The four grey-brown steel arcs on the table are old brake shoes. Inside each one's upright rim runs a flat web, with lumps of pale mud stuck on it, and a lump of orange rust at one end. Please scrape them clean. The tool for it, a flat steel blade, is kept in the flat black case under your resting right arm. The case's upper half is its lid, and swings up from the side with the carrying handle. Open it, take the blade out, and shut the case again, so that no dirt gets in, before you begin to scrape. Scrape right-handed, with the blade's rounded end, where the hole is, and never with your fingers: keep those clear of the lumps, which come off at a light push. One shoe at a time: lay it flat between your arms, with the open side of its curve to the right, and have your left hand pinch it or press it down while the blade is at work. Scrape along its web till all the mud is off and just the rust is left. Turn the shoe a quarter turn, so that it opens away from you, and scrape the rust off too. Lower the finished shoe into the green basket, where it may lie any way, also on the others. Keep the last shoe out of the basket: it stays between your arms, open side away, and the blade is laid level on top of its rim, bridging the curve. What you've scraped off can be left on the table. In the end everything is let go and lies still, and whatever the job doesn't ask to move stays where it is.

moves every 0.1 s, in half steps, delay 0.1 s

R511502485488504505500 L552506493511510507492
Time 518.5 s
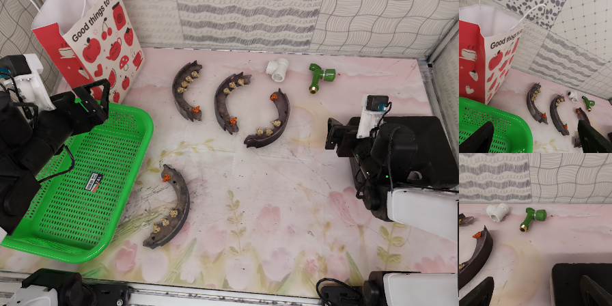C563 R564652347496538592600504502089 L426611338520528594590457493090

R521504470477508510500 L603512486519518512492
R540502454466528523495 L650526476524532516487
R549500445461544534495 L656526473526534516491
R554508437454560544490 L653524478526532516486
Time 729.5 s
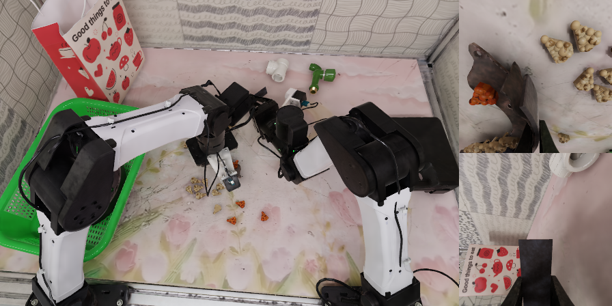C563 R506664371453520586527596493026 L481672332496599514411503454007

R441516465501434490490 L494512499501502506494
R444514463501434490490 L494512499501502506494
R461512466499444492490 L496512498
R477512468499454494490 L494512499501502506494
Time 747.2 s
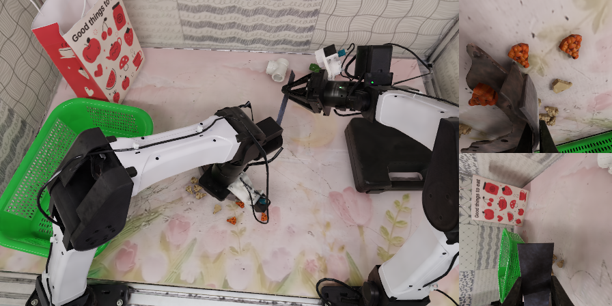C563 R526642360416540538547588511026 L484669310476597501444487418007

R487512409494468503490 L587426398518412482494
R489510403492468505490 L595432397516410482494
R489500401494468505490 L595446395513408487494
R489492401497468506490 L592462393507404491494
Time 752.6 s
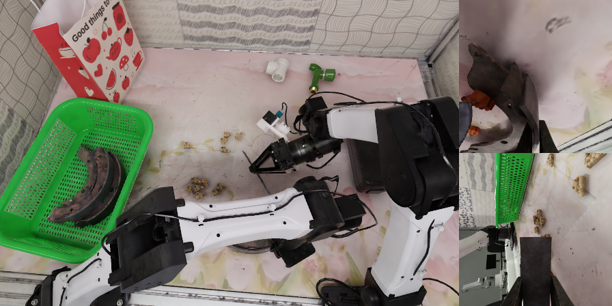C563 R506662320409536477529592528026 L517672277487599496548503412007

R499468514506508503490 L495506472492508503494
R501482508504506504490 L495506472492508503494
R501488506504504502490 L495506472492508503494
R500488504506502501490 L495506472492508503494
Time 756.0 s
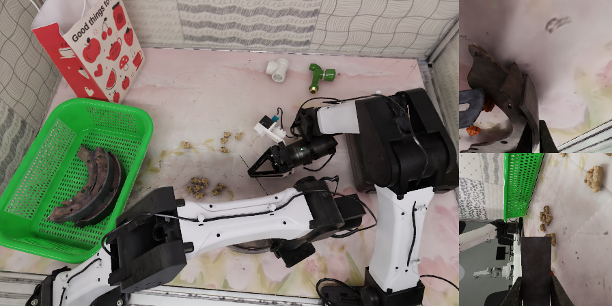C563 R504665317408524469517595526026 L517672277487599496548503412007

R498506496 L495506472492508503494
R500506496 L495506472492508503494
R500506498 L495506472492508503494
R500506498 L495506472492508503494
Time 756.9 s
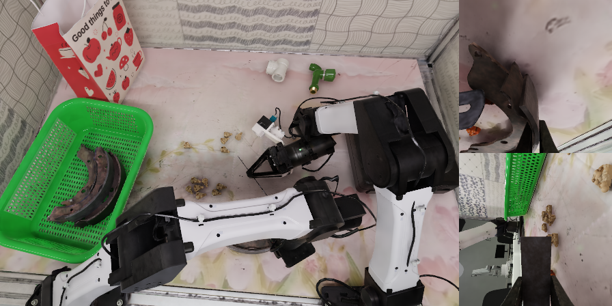C563 R503664317409524468515595529026 L517672277487599496548503412007

R520438544496524498490 L495506472492508503494
R530440545498530498490 L495506472492508503494
R529460533492526499490 L495506472492508503494
R521476526490518499490 L495506472492508503494
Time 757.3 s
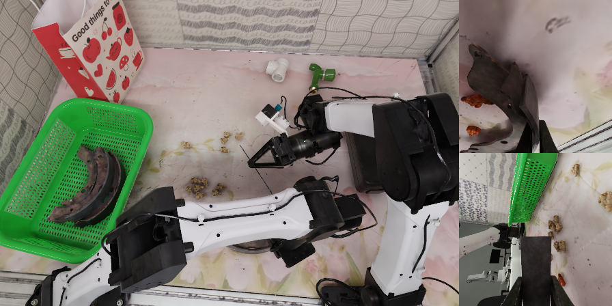C563 R505657320407526475517593533026 L517672277487599496548503412007

R510488519488512499490 L495506472492508503494
R509492513486508499490 L495506472492508503494
R509492509486508499490 L495506472492508503494
R509490509488506499490 L495506472492508503494
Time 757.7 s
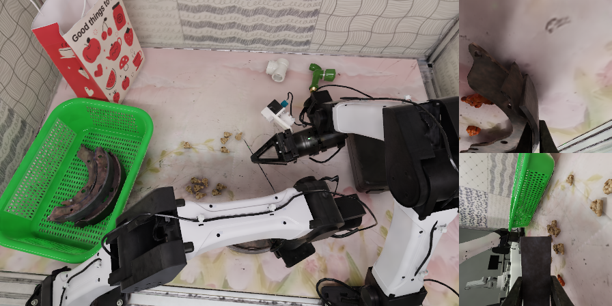C563 R506656322406526479519593532026 L517672277487599496548503412007

R507490507490506501490 L495506472492508503494
R505490508494504501490 L495506472492508503494
R503490506 L495506472492508503494
R500490504 L495506472492508503494
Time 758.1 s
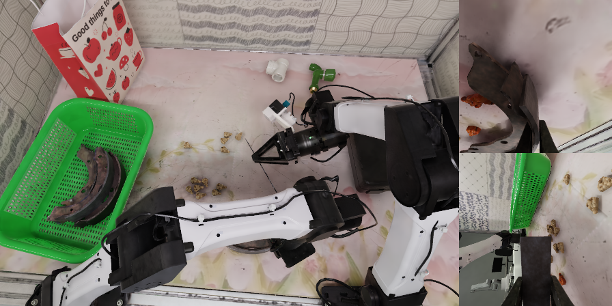C563 R507656323406526480520594527026 L517672277487599496548503412007

R500492502 L495506472492508503494
R500494502 L495506472492508503494
R500496500 L495506472492508503494
L495506472492508503494
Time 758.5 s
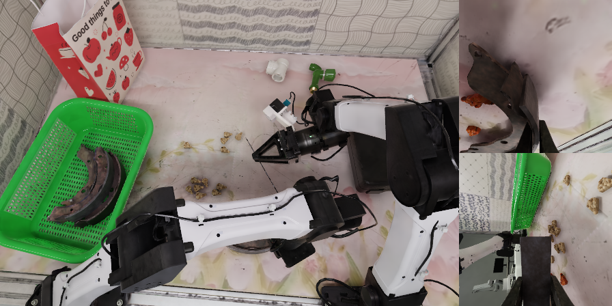C563 R507655323405526480520594526026 L517672277487599496548503412007

L495506472492508503494
L495506472492508503494
L495506472492508503494
L495506472492508503494
L495506472492508503494
L495506472492508503494
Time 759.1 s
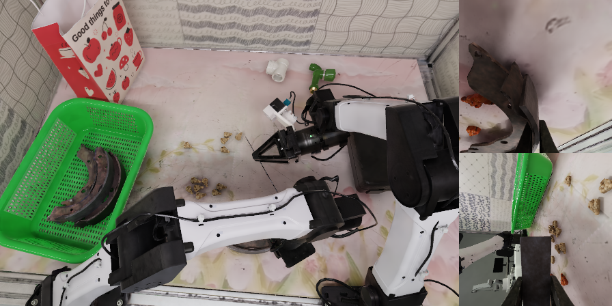C563 R507655323405525480520594527026 L517672277487599496548503412007

R502490500498500500490 L498506480496504502514
R506480497494500501490 L499506488500502500509
R508472501 L497504488498500502516
R509468505 L501500490498500500508
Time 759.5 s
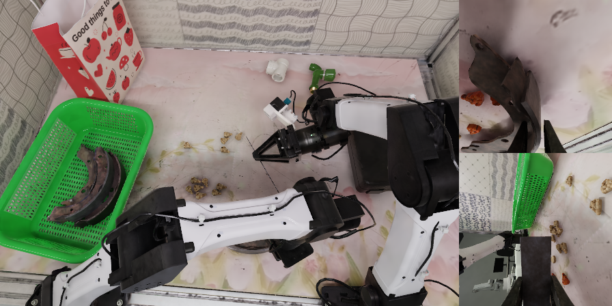C563 R507653324405525480519594526026 L516673277486599496548504412018

R507472505498500498490 L491474485498502502506
R506474503 L488446479
R504480500 L486422481495504494500
R504486498 L489400489497506486500
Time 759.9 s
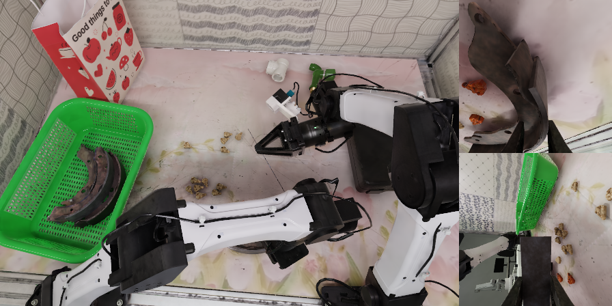C563 R508648325405525480519594527026 L512672277478598497548508413024

R503494494502498496490 L466384503498508478500
R503500490505496491490 L441382518500508476500
R500510478518486482490 L409392533500504476500
R497524466529478471490 L400404543504500476500
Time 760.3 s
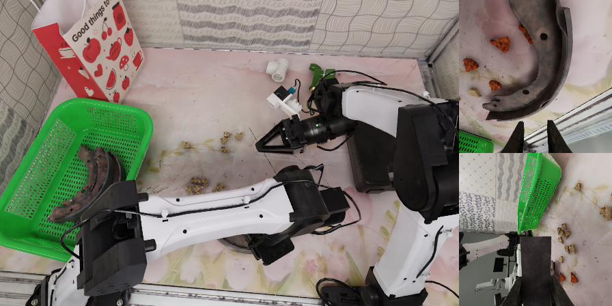C563 R508646325405525480519594529026 L501660278478598496549508413024

R494538452542468460490 L394420548511488471505
R488546441550460453490 L396428550519476466505
R488552433551456449490 L392434552525466462509
R492558430551458447490 L391436554528458459506
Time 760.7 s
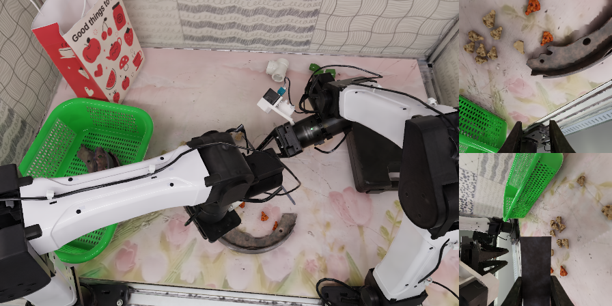C563 R506647319413543474525582551026 L476649286482598498560510420030

R496562436553460447490 L389438555530456459509
R497560442555460447490 L389442555530456459506
R497556448557462446490 L391442556532458459510
R498556452559464446490 L391444558532462459507
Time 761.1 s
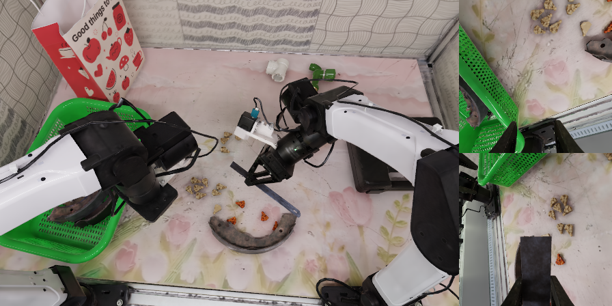C563 R503650308429564471526563573026 L454642292491599506579510439039

R500554456559466448490 L391444562537464462509
R500552462561466448490 L394444566537464462506
R499548466561468448490 L425452557533474469506
R499546468564468450490 L454458550530486475500
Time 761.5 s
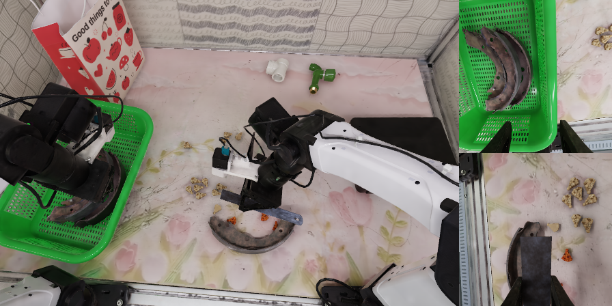C563 R499654295454586478515532593026 L425635300498598518597507476051

R492542457556468457490 L498468538524502482500
R485538447549468465490 L519472532523508484500
R491530473534482477490 L529472529523512486500
R500522500525496484490 L529472529523512486500
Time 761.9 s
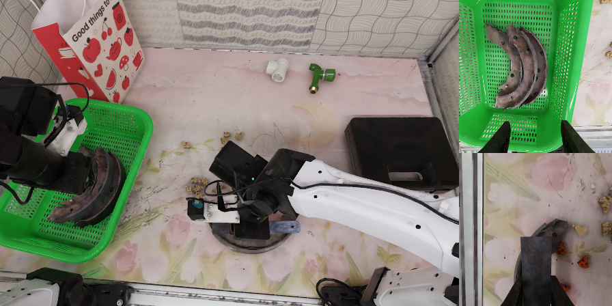C563 R495658282473596489494509599026 L419634302499598520599505484053

R508516525517506490490 L529472529523512486500
R506514526515508493490 L529472529523512486500
R504514522512508495490 L525474528521510488500
R504514520512506495490 L518478522517508490500
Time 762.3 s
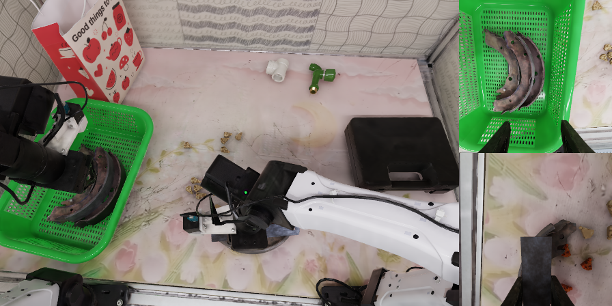C563 R495659281477597494492505600026 L420633303502597524598502483053

R503512516510506495490 L512486517512504495500
R503512510506504495490 L507490511506502497500
R503508506 L503494508
R502508502 L500496504
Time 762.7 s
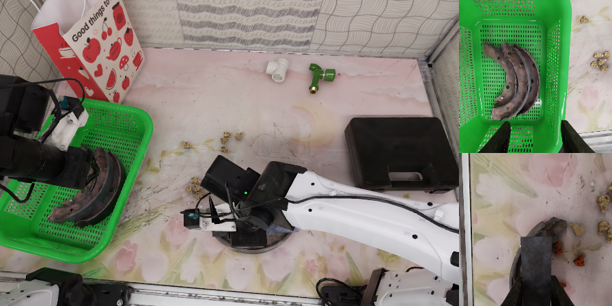C563 R495660283478597499495500600026 L422631305506595530598500480053

R502506498
R502506498
R500504498
hold
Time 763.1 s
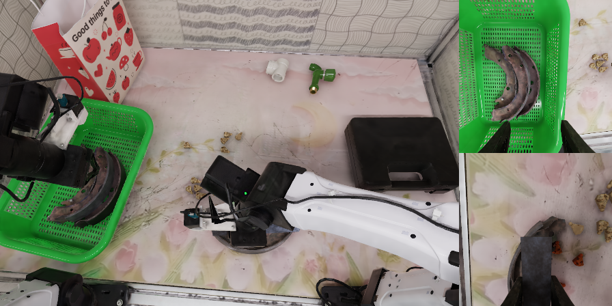C563 R496660284478598499495500600026 L422630306506595531598500480053

hold
hold
hold
hold
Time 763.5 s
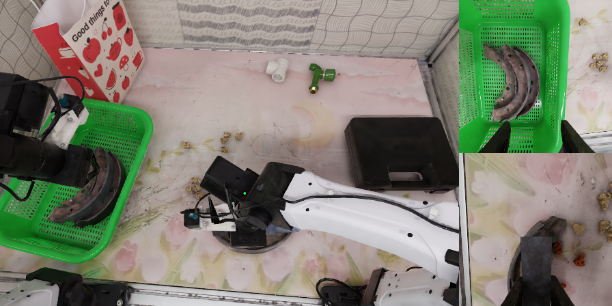C563 R496661283479598499495500600026 L422631306506595530598500480053

hold
R494512501500498504490
R488522501501498508490
R488526501501500508490
R490528499
R492522499
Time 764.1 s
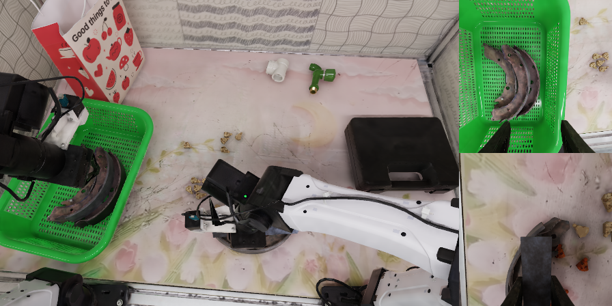C563 R496663283478598499495500600026 L422631306506595530598500480053

R494520499500498504490
R496514498
R496514498
R498516498498500500490
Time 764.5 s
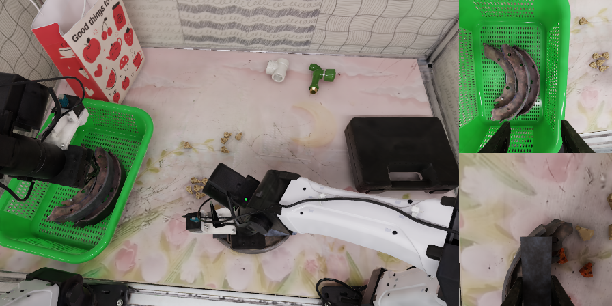C563 R495667283477597499495500600026 L422631306506595530598500480053

R500520496
R500516496
R500510496
R498504498
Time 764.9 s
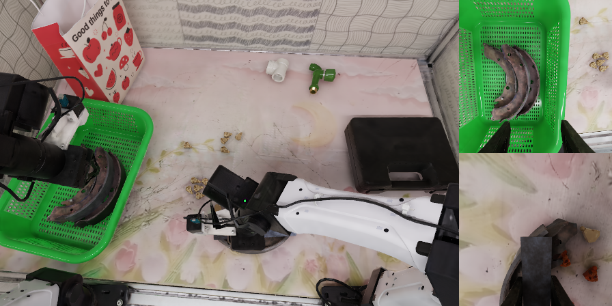C563 R496669283478598499495500600026 L422631306506595530598500480053

R498502498
hold
hold
hold
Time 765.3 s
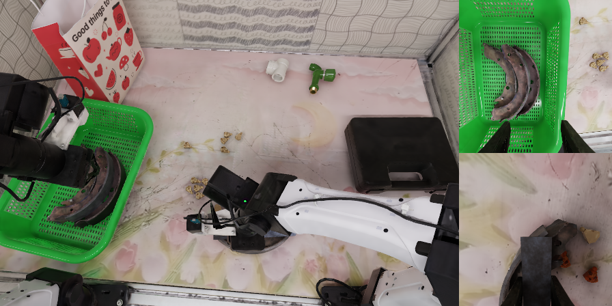C563 R495669283478597499495500600026 L422631306506595530598500480053

hold
hold
hold
R500500500500500500514
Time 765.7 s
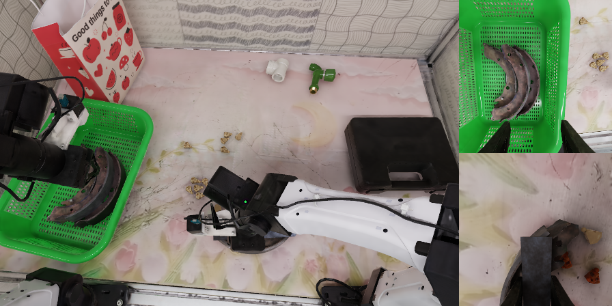C563 R495669283477597498495500600026 L422631306506595530598500480053

R500500500500500500507
R504500498500500498506
R508500495
R515484493497500494500
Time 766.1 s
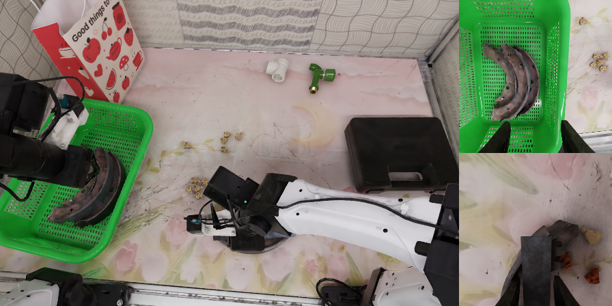C563 R495669283477597498495500600034 L422631306506595530598500480053

R521466488495500490500
R527438489495500490505
R529410491497500494505
R544392502500510498518
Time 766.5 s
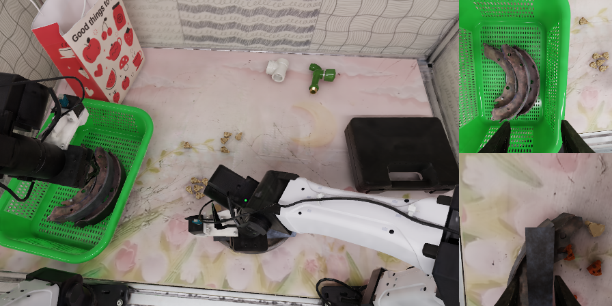C563 R497666282480598497495502600036 L422631306506595530598500480053

R563388508500520498516
R589404530500544500508
R605420544500562500500
R619436551500574500500
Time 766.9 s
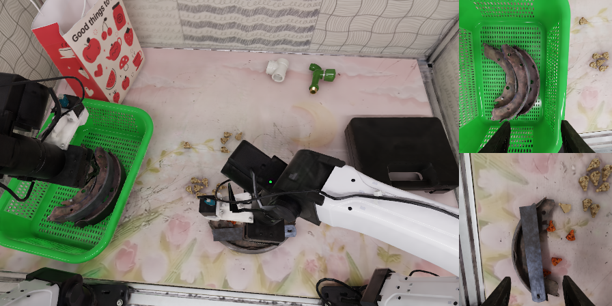C563 R503651285477597500504501600053 L422631306506595530598500480053

R624446555500578500500
R626450555502580500500
R626452555502580500500
R624450555502580500500
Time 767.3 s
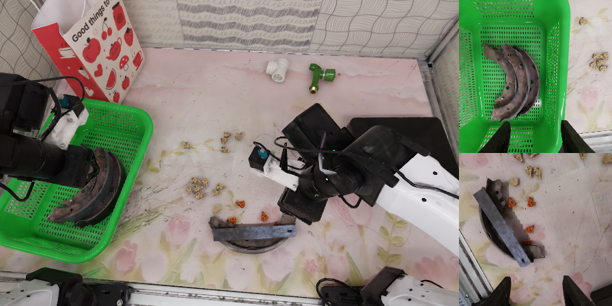C563 R524641296476596512550501587053 L422631306506595530598500480053

R622444559504582502500
R618440563506578501500
R617440565508572501500
R578458541508546499500
